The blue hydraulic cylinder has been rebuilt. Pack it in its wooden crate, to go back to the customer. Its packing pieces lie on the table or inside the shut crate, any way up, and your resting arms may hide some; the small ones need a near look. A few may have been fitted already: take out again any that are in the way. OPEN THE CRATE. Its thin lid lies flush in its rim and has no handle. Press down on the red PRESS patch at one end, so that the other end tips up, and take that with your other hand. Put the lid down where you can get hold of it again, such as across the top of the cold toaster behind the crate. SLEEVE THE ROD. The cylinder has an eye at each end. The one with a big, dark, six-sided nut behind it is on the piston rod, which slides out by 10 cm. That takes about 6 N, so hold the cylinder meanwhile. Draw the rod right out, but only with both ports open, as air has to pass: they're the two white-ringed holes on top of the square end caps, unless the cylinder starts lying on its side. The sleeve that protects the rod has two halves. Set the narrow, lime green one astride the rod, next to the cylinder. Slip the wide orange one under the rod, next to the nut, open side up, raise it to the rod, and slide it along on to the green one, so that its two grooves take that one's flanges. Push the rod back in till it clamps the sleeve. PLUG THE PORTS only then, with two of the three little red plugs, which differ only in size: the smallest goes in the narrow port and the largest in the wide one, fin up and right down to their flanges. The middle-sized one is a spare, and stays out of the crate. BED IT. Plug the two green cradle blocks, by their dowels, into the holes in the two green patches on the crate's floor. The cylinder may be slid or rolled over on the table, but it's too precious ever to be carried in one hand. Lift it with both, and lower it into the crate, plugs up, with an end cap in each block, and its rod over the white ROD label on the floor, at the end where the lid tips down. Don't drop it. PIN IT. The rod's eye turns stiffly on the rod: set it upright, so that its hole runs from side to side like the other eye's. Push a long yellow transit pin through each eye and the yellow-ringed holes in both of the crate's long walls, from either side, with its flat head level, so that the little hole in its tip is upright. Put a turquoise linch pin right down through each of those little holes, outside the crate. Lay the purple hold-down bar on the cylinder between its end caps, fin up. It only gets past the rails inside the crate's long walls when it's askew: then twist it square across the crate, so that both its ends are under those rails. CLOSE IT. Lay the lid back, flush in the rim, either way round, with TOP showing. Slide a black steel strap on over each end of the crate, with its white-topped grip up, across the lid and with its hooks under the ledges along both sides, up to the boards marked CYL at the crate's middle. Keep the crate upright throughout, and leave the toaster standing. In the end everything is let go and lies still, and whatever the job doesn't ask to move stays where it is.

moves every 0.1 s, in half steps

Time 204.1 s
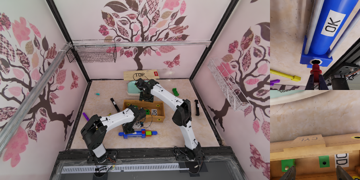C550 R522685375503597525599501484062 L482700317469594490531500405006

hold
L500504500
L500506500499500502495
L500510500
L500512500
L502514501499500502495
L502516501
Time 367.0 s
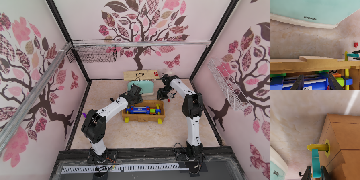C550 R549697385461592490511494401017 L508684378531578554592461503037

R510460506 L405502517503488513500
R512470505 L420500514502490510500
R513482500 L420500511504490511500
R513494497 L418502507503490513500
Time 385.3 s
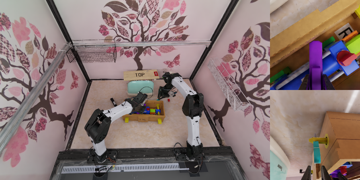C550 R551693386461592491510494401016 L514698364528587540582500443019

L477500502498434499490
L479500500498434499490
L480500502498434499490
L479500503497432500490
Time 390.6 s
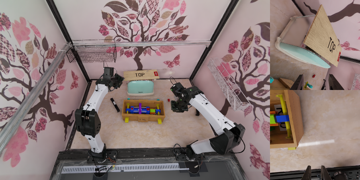C550 R571672344500599512600501492016 L474656406544557569543419540038

R500492516511488496500 L474406522540514442500
R498496514510492498500 L470406517542518444500
R497496513508494499500 L465406507545524446500
R497496513507496501500 L463406500548530449500
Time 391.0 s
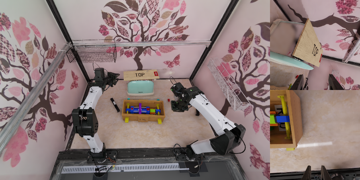C550 R572672345501599515600499496016 L465650411556535575520406529038

R497496510507498501500 L464420490550538456500
R498496506 L466436487551544461500
L487484497543548473500
L506530508535550483500
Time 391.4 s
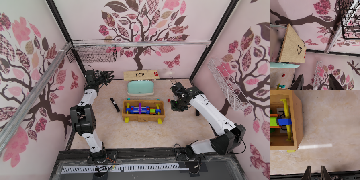C550 R571672346501599517600500497016 L456646414569510571503401510038

L522542505527544489500
L533544504524538494500
L540538502523530498500
L542538506520526501500
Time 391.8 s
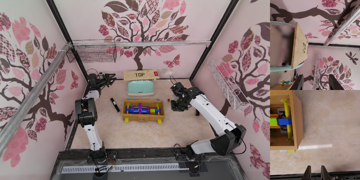C550 R571672346501598517600500497016 L459658418578503562499400506038

L537530505517522501500
L536524504516520503500
L531514500519518503500
L528510500517516504500
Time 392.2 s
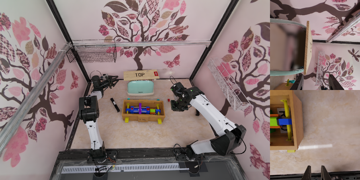C550 R571672346501598517600500497016 L462666421582502557499400505038

L527510499516514503500
L524508496513512503500
L521504494513512503500
L518502494513512503500
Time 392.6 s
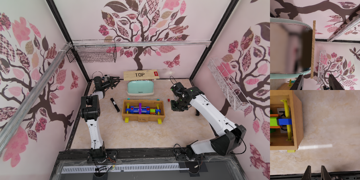C550 R571672346501598517600500497016 L464670422583502556499400505038

L518502497513512503500
L519504495513512503500
L521506494512512502500
L518502491512510502500
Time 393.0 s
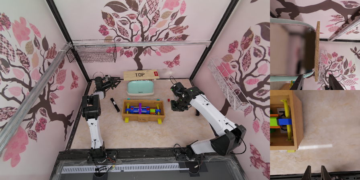C550 R571672346501598517600500497016 L466672423584502555499400505038

L515494492512510502500
L512488489512510502500
L512488489512508502500
L512490489512508502500
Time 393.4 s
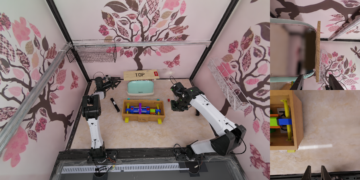C550 R571672346501598517600500497016 L466672423584501554499400503038

L512492489510508503500
L511494491509508502500
L506498492504506501500
L504498495
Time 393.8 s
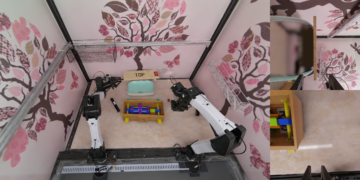C550 R571672346501598517600500497016 L467671422586500552500400500038

hold
hold
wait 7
L514504514500498500496
L531506526
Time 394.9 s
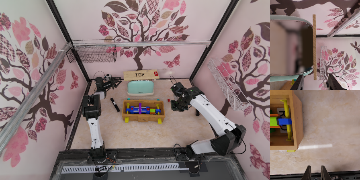C550 R571672346501598517600500497016 L468671423586499551500400499036

L529504524
L530498523
L523492522
L512490520
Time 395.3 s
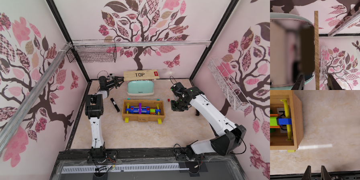C550 R571672346501598517600500497016 L475671425587499549500400498035

L512494520
L513498519
L513498519
L514498517
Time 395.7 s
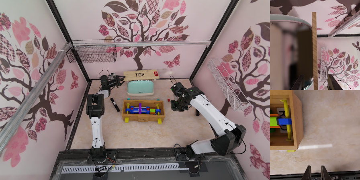C550 R571672346501598517600500497016 L477671427587499550500400498035

L513498516
L510498516
L509500518
L507498516
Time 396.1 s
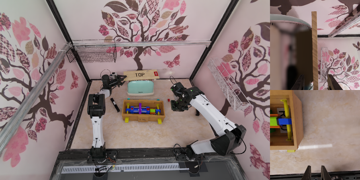C550 R571672346501598517600500497016 L480671429587499550500400498035

L503498513
L498498509
L496498507
L495498506
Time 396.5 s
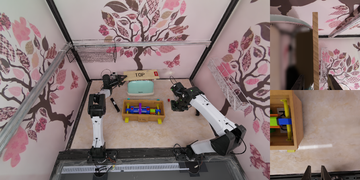C550 R571672346501598517600500497016 L481671429587499550500400499035

L495496506
L496498505
L496496505
L497498503
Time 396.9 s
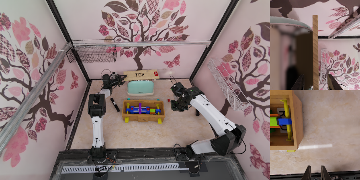C550 R571672346501598517600500497016 L480671430586500551500400499035

hold
hold
hold
hold
R500500500500500500484 L500502500500500500465
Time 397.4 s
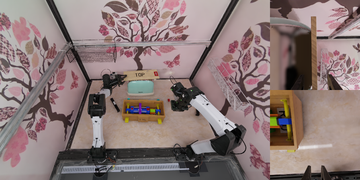C550 R571672346501598517600500497010 L480671430586500551500400499024

R500502500500500500484 L500502500500502500465
L500500500500500500487
L501498498500500500495
L501496498500502500495
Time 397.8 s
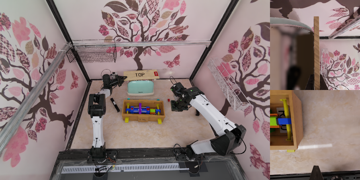C550 R571672346501599517600500497000 L480671430586500551500400499006

L498498499500500500495
R479498522 L503484497
R458498543502502501500 L508472494502502501495
R452496551 L508468494
R444502560 L528460476499508504495
R439504561 L550452459498512506495
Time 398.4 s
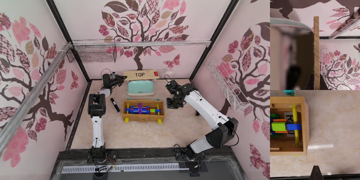C550 R564672352500599516600500498000 L481671430586501551501400500006

R449502551 L551452454498512506495
R450506550 L566460440498518506495
R454508545503502500500 L568466429500520506495
R451508545 L558468428500518506495
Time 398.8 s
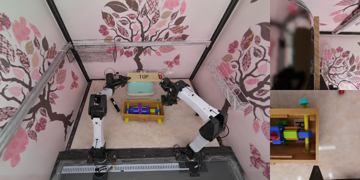C550 R556673358500599516600501498000 L490670424589506546505400504006

R466508534 L545464412500518506495
R484506523 L534464400499516507495
R494502516 L521464406498514506495
R497500516 L502462408498510506495
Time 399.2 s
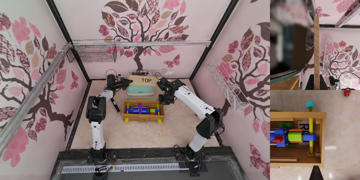C550 R553674359500599516600501498000 L494668413590510541508401506006

R497500516 L485460406499508504495
R497500516 L476460410
R496500515 L466460409500502503495
R497502510 L453462413503498503495
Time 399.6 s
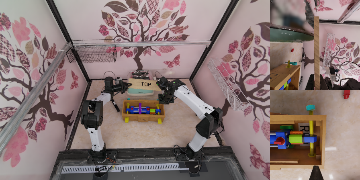C550 R553674361500598517600501497000 L491666401590514541511401510006

R499502504 L452462420503496503495
L450464419504496501495
L453466416506496500495
L459470418506496500495
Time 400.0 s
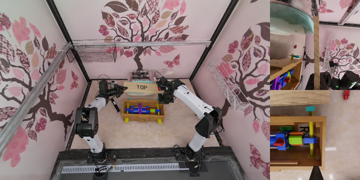C550 R553674361500598517600500497000 L483665390587517546512402514006

L458472416507496501495
L461476413507496501495
L466482416507496501495
L468490413506496500495
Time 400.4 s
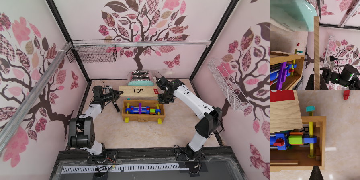C550 R553674361500598517600500497000 L475665380584519551513402515006

L471496413506496500495
L474500416504498501495
L481506414504500501495
L488512412504500501495
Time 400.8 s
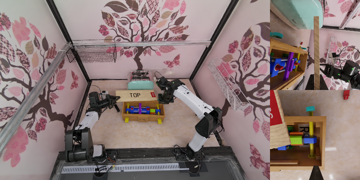C550 R553674361500598517600500497000 L470668368580521556513402517006

L494518414
L517522423503512500495
L534520437503520500495
L541518448501522498495
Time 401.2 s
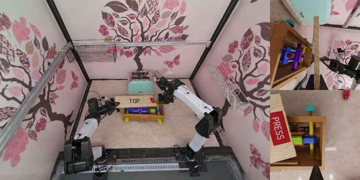C550 R553674361500598517600500497000 L471674360580523555515403519006

L545506465503524497495
L546494479505524497495
L545486490505524497495
L538482498507522495495
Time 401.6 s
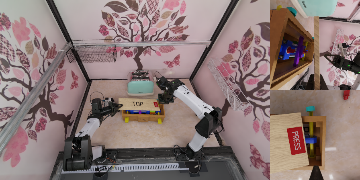C550 R553674361500598517600500497000 L476676358584525548517404520006

L533480499507520495495
L529480493507518495495
L529480493507518495495
L529480493505518497495
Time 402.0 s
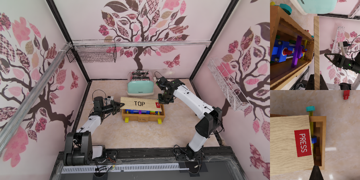C550 R553674361500598517600500497000 L479676360586525544518403519006

L529482493505518497495
L523482491505516497495
L517484486504512495495
L512484486504510495495
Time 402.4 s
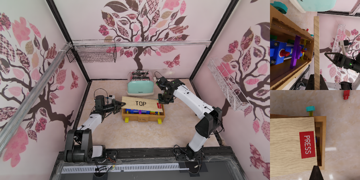C550 R553674361500598517600500497000 L481676361587525542519403518006

L512484486504510495495
L512484486504510495495
L512484486504510495495
L510484488504508495495
L506484490504506495495
L502486494505504497495
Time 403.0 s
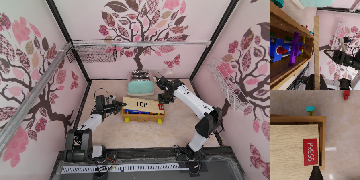C550 R553674361500598517600500497000 L483675359589523538518403518006

L501488496
L500490500
L499492502
L499496502
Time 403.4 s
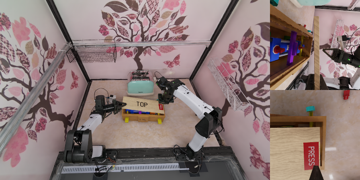C550 R553674361500598517600500497000 L483674359590522538517403516006

hold
hold
hold
L498504499
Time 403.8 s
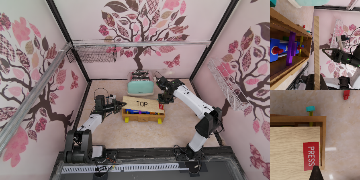C550 R553674361500598517600500497000 L483673359590521538517403515006

L498504499
L498504499
L498506499
L498506499
L500506500
L501504498
L500504500
L500504500
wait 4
R499510502 L499514502
R499518504 L496528502500496503495
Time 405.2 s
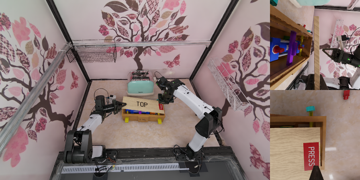C550 R553674361500598518600500497000 L483674358590522538517403516006

R499528504 L497538500
R499538502 L497540503
R500542500 L500524516
R499540502 L499508526
